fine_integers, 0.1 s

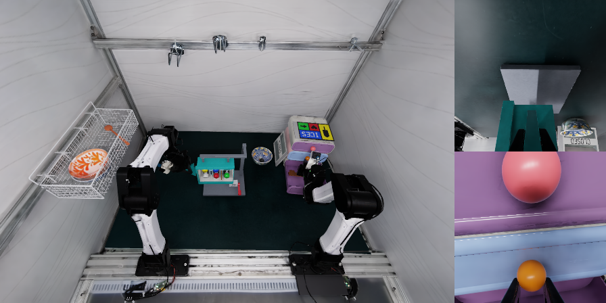R 449 -368 106, 95 -24 -21, -25 -97 -1, 23. L 364 228 144, -1 -42 -91, 100 0 -1, 10. Camera -125 64 865, 64 -2 -76, -1 -100 1
44869,-36796,10571,23156,-3009,18635,2287,36381,22771,14432,19804,19953,-4499,1005

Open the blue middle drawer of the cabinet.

43969,-36714,12219,22933,-3038,18937,1812,36357,22773,14428,19791,19980,-4518,0
